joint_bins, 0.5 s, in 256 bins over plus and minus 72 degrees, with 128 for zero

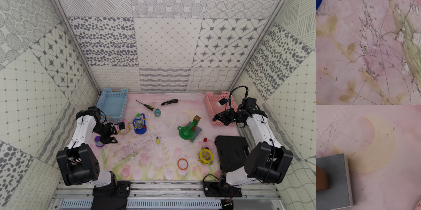R joints -18 88 73 -49 -39 -47, 368 -316 191, 51 49 -70, 63 -77 -8, 13. L joints 16 85 68 -77 23 95, 242 307 140, 4 -42 -91, -98 -20 5, 55. Camera -112 59 886, 63 0 -77, 1 -100 1

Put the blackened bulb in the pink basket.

130 142 142 136 141 141 20 136 135 135 132 112 133 164
